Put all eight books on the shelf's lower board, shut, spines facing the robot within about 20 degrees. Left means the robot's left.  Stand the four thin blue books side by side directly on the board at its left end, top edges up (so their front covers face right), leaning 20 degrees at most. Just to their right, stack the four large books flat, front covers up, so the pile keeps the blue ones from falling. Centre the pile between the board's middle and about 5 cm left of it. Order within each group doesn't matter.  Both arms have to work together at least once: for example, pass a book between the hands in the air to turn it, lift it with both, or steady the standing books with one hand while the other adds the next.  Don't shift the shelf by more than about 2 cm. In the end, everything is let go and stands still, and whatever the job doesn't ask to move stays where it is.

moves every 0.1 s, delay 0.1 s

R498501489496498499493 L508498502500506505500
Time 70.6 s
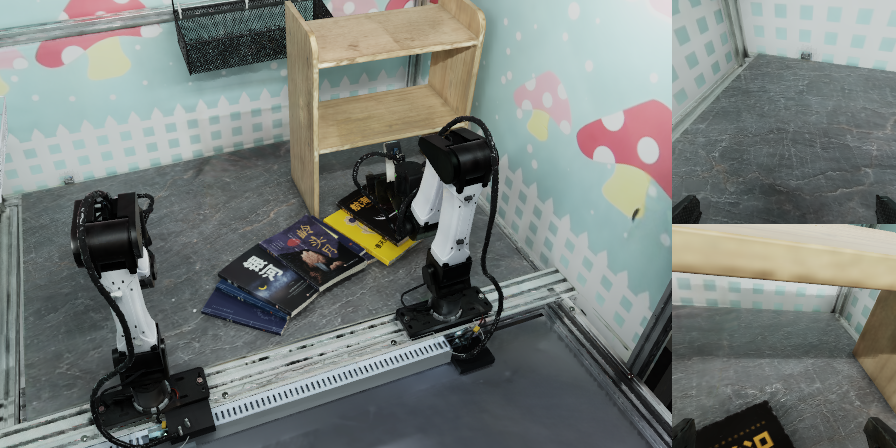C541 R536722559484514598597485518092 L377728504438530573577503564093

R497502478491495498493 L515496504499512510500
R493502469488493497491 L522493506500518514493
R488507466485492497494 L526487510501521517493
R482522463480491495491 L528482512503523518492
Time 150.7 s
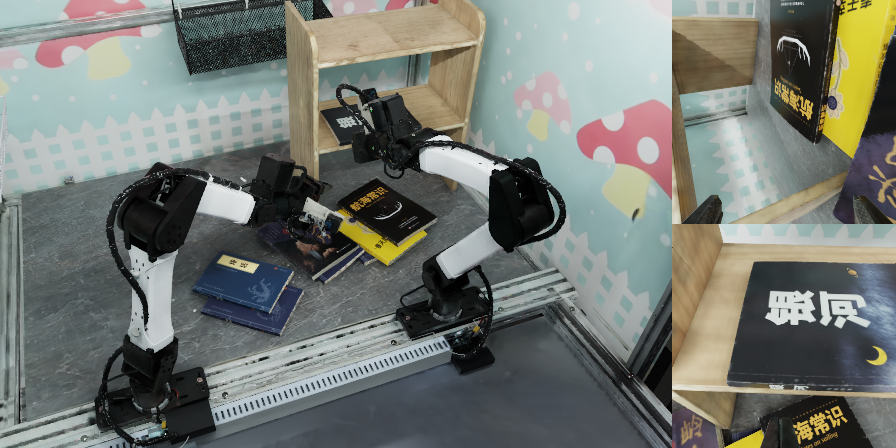C541 R519694546467547582593499537000 L497718523561547564467588466069

R531500495500490499500 L504502504
R527499495501487500500 L507507505498502501500
R523500497502484500500 L511514505496504502500
R520502499502484500500 L512518506495504503500
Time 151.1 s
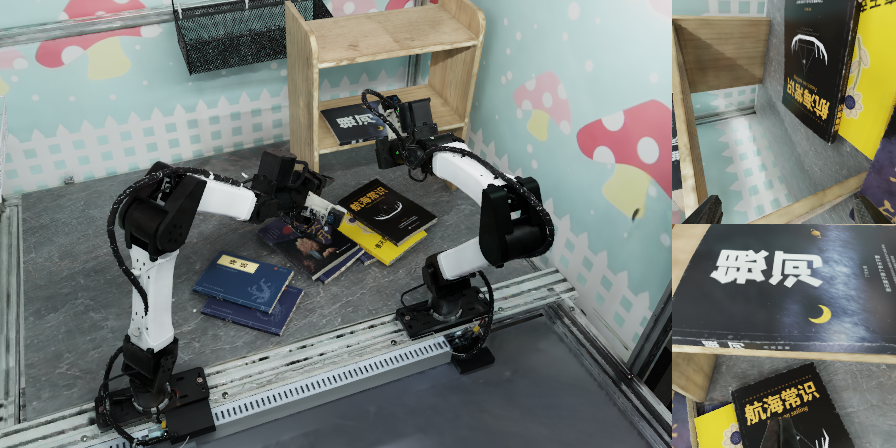C541 R532700546467553578592499539000 L498715525562544565469590469069

R519504499502483500500 L514520507494505503500
R517505500503482500500 L516521507493506503500
R517506501503482500500 L516522506493506504500
R517507500504482499500 L518524506492507504500
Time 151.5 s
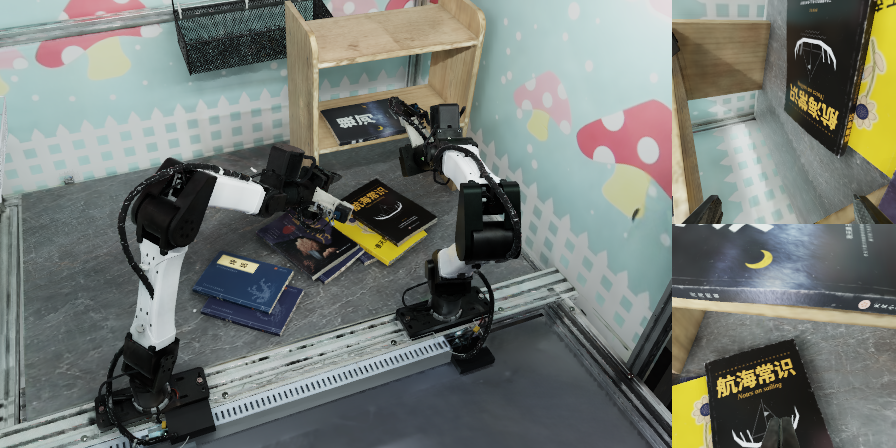C541 R544707546462558572589501546000 L503717530563546563467589468069

R518507501505481499500 L519527506492507504500
R518507501505482500500 L519528505492508504500
R513513503505481500500 L519531504492508504500
R506513505505480500500 L518531502492508504500
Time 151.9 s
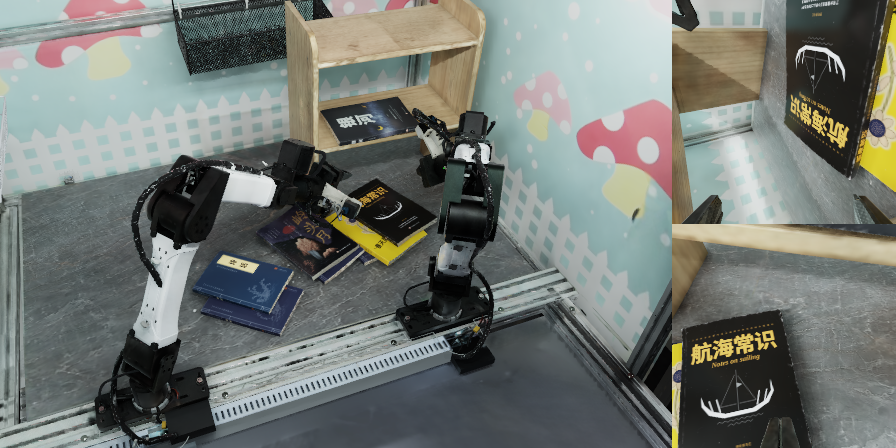C541 R554716546456562565584503554000 L508720535565548559465588468069

R502511507507481500500 L517529502492507504500
R500501507508485500500 L513525497493506504500
R496495509510490500500 L511524496493506504500
R493493511510493500500 L510524496493506503500
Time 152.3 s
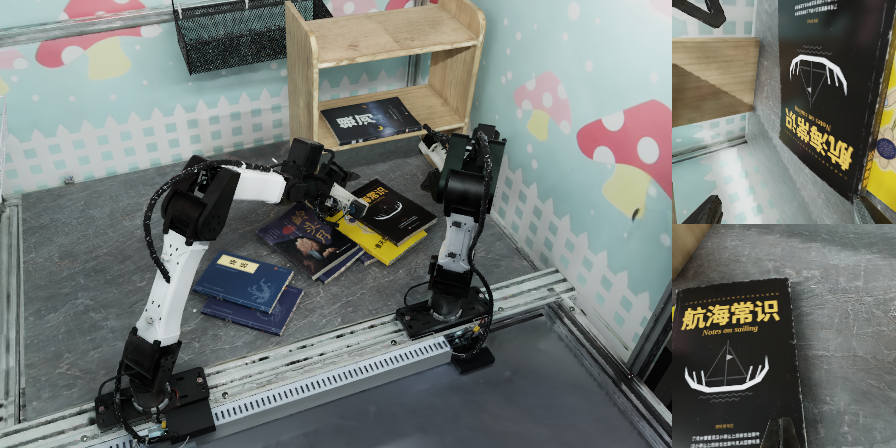C541 R556726546449565556577506564000 L513723539567550555462586467069

R493496512510495501500 L511525498493506503500
R493499511508496501500 L509526496493505503500
R494496510508496501500 L507525495493504503500
R494493511508497501500 L505522493494504503500
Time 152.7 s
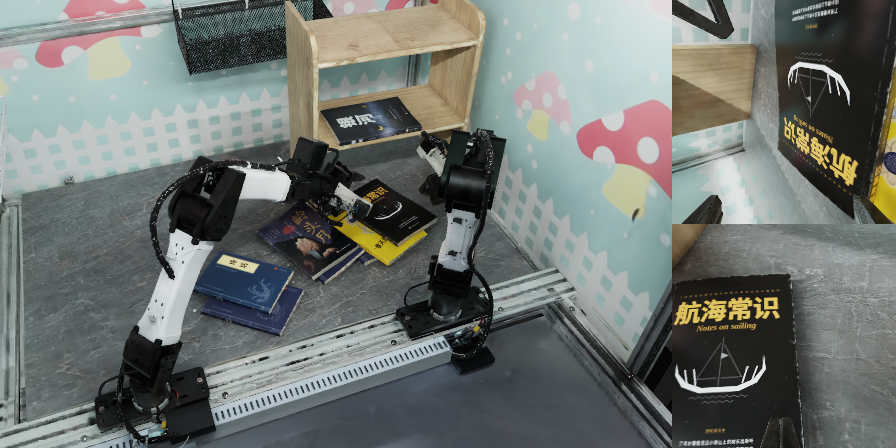C541 R556729547448564556575503566000 L515726541568552552461586466069

R495493511507497501500 L505520494494504503500
R495495510506497502500 L506520493494504503500
R496496510506498502500 L506521494494504503500
R496495509506498502500 L505521493494504503500
